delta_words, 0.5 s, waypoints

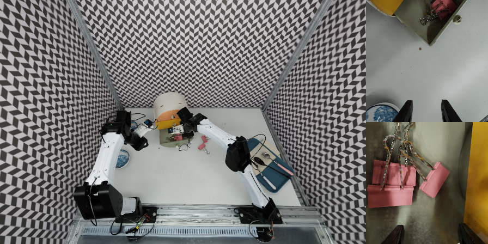R -1 781 554, -23 88 40, -16 -44 88, 61. L -211 674 401, 28 91 31, 76 -1 -65, 31. Camera 880, -1 78 63, 100 1 0

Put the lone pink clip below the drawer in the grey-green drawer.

R right 38 up 41 near 33 tipnear 3 cw 10 tipleft 6 close 1 L right 0 tipaway 0 open 1
